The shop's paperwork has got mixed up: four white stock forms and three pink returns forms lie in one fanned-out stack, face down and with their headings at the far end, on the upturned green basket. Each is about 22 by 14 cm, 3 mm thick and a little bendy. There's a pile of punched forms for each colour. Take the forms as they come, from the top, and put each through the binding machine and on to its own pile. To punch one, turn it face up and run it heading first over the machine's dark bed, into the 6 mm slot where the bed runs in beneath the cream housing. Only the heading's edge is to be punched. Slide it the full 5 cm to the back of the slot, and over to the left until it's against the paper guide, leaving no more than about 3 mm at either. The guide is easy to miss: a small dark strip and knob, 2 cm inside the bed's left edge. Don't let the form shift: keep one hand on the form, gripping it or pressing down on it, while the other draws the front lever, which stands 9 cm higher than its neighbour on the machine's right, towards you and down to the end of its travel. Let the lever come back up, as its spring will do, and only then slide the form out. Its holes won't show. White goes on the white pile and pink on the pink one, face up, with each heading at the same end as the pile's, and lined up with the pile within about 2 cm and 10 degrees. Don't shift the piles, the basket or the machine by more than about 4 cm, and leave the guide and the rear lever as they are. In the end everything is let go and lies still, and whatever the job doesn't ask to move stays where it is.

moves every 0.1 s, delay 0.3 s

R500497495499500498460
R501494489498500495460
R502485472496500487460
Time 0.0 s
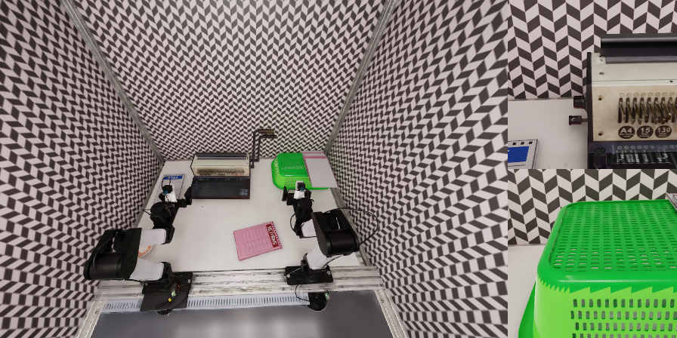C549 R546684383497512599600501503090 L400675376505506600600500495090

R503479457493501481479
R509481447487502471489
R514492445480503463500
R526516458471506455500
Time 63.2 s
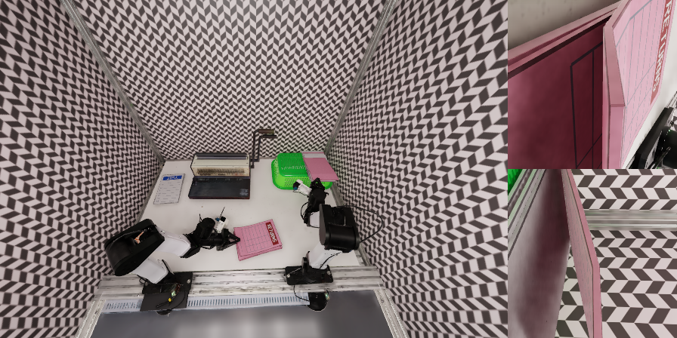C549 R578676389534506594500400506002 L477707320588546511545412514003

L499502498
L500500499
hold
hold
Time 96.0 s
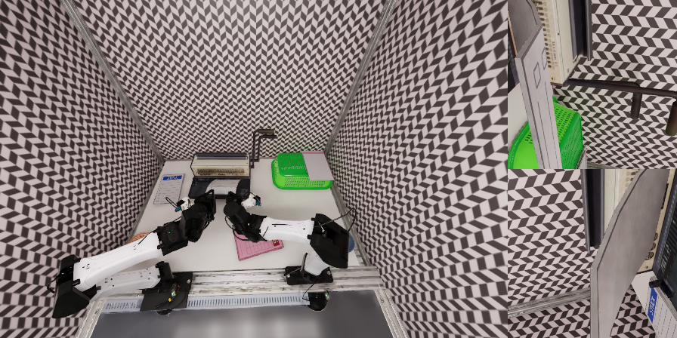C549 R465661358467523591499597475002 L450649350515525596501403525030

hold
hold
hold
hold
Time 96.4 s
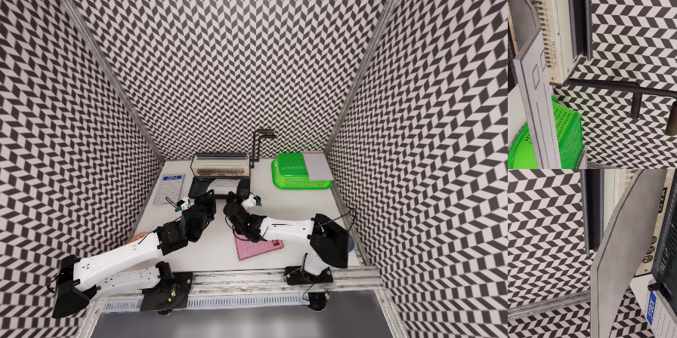C549 R466661358467523592500597475002 L450649350515525596501403525030

hold
hold
hold
hold
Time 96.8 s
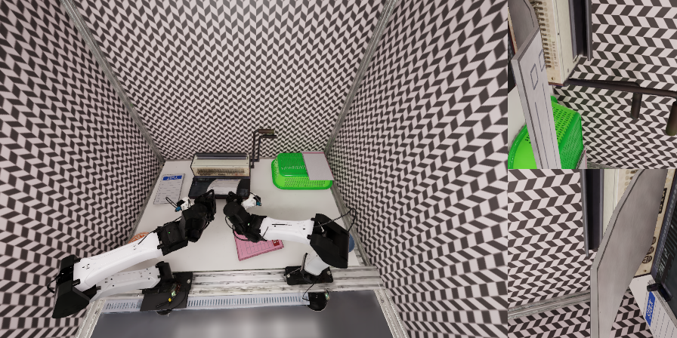C549 R466661358467523592501597475002 L450649350515525596501403525030

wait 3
L500504500500500500507
L500507500500500500507
L501516502
L502526504
L504533511
L507533519
L508524525
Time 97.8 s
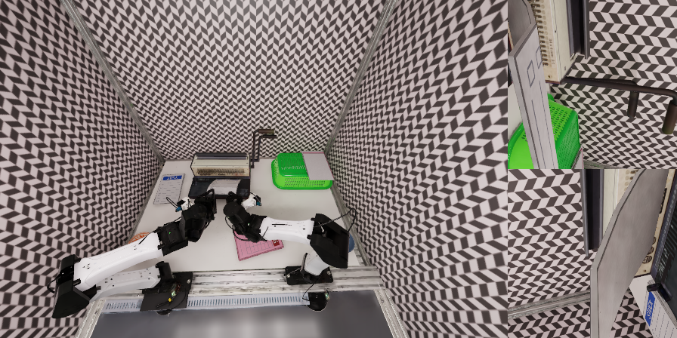C549 R466661358467523592501597475002 L451649351516524596499403524036

L508516529
L506510524
L506505520
L504499513
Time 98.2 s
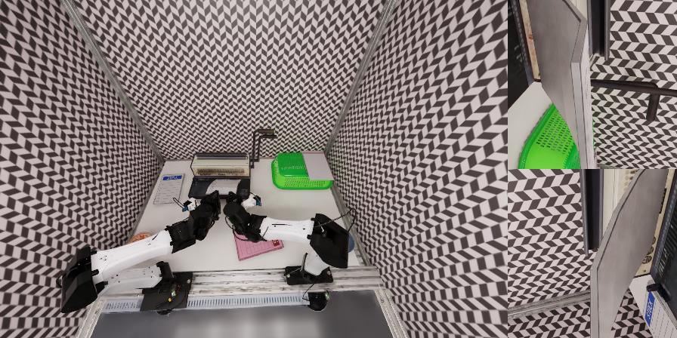C549 R466661358467524592501597475002 L453658356516526595501403526036

L502497509
L500498506
L499500505
L498501505500499501464
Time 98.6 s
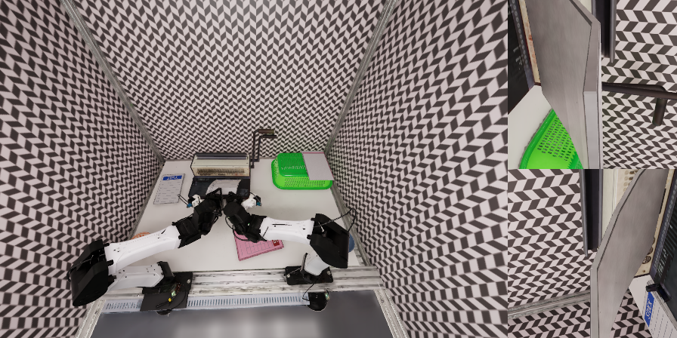C549 R466662358468524592501597475002 L456660361517525595501403526036

L497502505500499501464
L498502504500499501486
R499503498 L497498503
R499503498 L497498503
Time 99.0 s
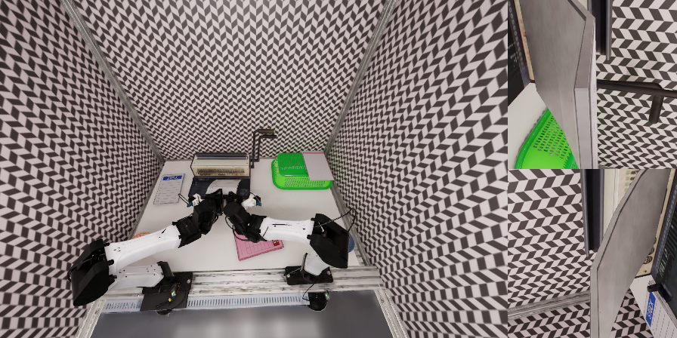C549 R466661358468523592500597476002 L456660361517526595501403526009

R499503498 L496498503
R498503498 L497499502
R498503498 L497499502
R499502498499499498529 L496499502
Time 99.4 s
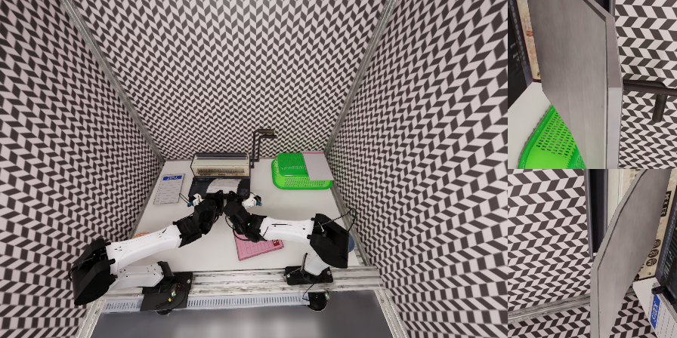C549 R466661359468522592499597476002 L456661361518526595502403526003

R499502498499499498529 L496498502
R499501499500499499519 L498498501
R501497502 L505500496
R501495503 L506501496
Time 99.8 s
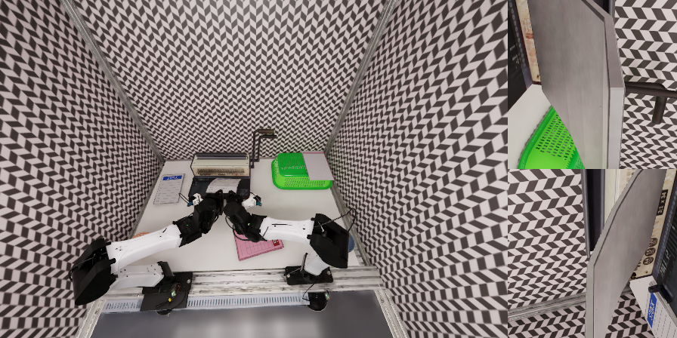C549 R466662358467524591501597475020 L455661362516525595501403526003

R501495503 L504500497
R504495502 L499504496497502500499
R506495501 L493508496494501500499
R517495499501501500500 L478519496489501500499
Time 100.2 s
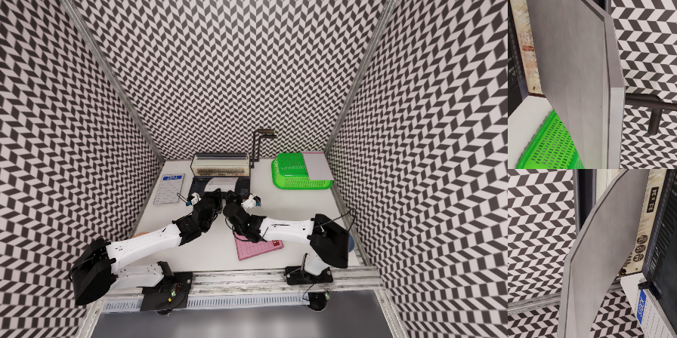C549 R465663357467525591503597475029 L454660363514525596501403525003

R528491496502500499500 L465529495485502499499
R546482501505497492500 L452543498486501499499
R559477508508495484500 L449558497487503500499
R569473521512491470526 L458567497489505501499
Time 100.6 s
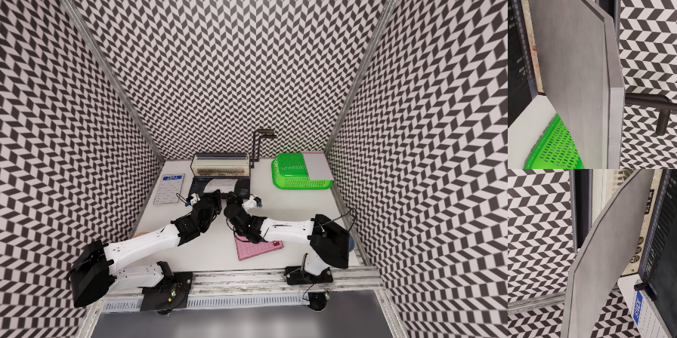C549 R468664356467525591505597475030 L449662363514530594500405530003

R571474528515486459526 L467561500493507500499
R568477533517481449514 L480547503499508498499
R562481532517477443500 L487540506502508498499
R542483532517474438500 L494531506504507498499
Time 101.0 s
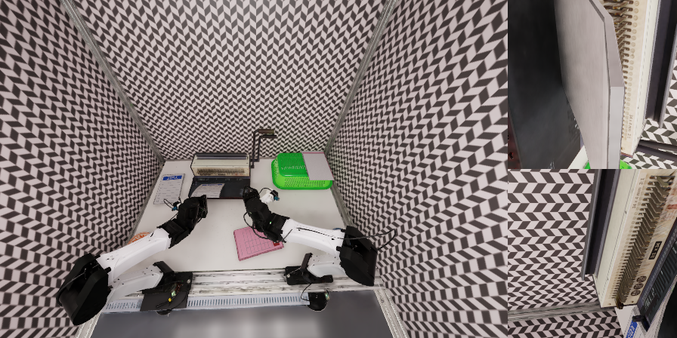C549 R488656362469522592519597483048 L432678364509540591499409540003

R524478533519471437500 L497523506505506497499
R500468538523468436500 L500511505506505497499
R487466542525467434500 L500506503505505497499
R480467545527468432500 L501501500504504498499
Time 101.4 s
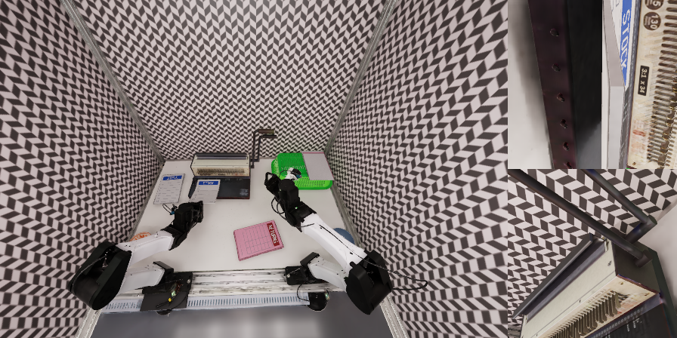C549 R514651376473526593568574499055 L425693365511543589501410544003

R480465546529469432500 L501502497502503499499
R483466548531471432500 L501505495
R487467550531472432500 L501508494499503500499
R489473553532473432500 L500510493498503500499
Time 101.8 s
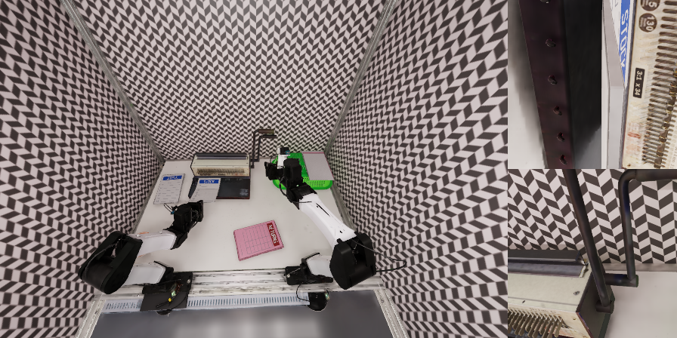C549 R512643392463529588593516534055 L424694368513538592500408538003

R491478555532473432500 L500511493497503500499
R494485553530474436500 L500509494497502500499
R496489550528475440500 L501505497
R497492536522480454500 L500503498
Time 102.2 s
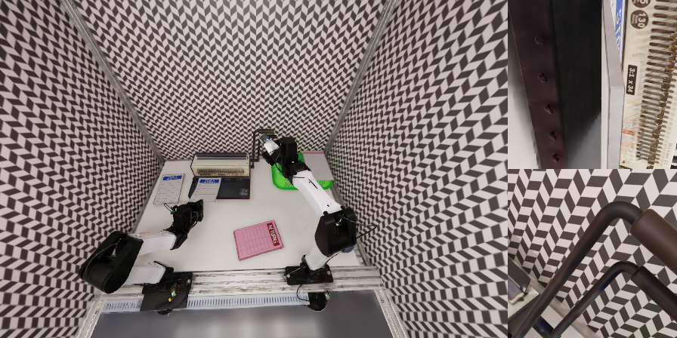C549 R508633413458529586561439551055 L424694367515537592500407538003

R498494523516484465500 L500502499
R498497508509489479500 L500502499
R498495502505493489500
R500496500503496495500
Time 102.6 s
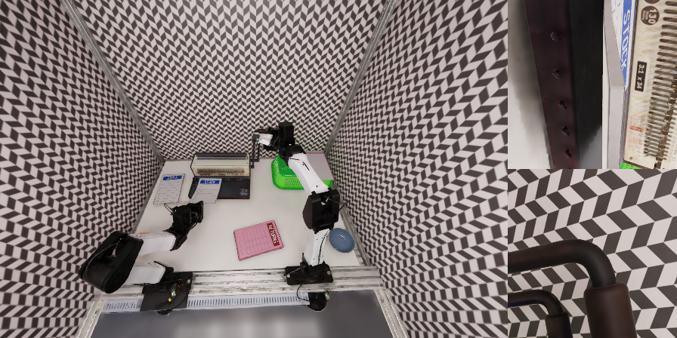C549 R507631428456531584515410541055 L424695366516538591500408538003

R501495501
R501493501
R501493501
R501494502
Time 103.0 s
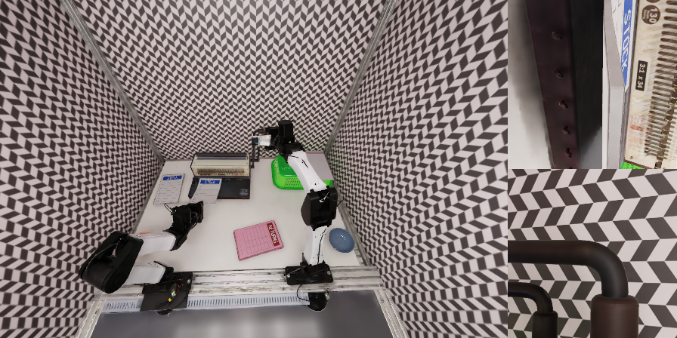C549 R506631428455533583498407537055 L424695366516538591500408539003

R500496501
R500500501
hold
hold
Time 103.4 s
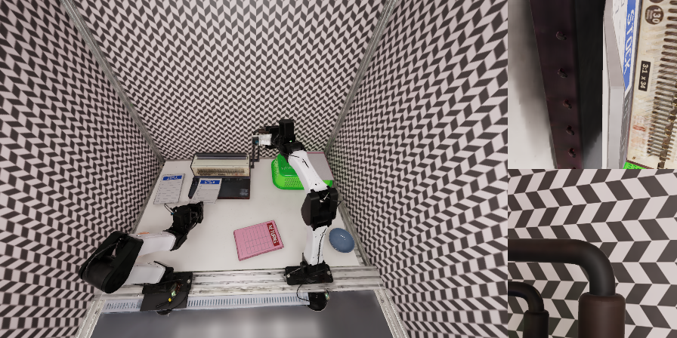C549 R507630429454532583498406535055 L424695366516539591500408539003

hold
hold
hold
R500501502 L499500501
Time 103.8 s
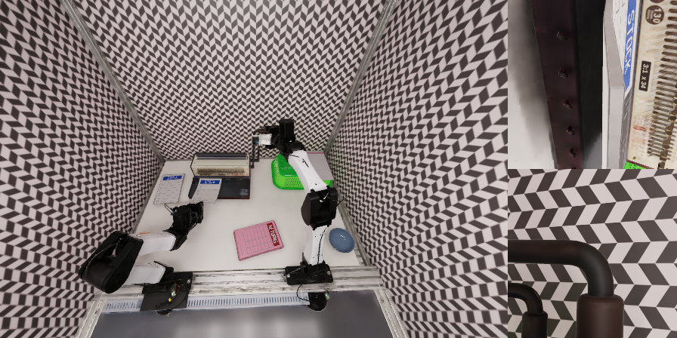C549 R506630429454532583498406535055 L424695366516539591500408539003

R500502504 L498500502
R500504511 L494502505501499500499
R500504517 L489503508501498500499
R500506522 L486504511501497500499
R501508524 L485502514502497500499
R500508521 L488499518503498500499
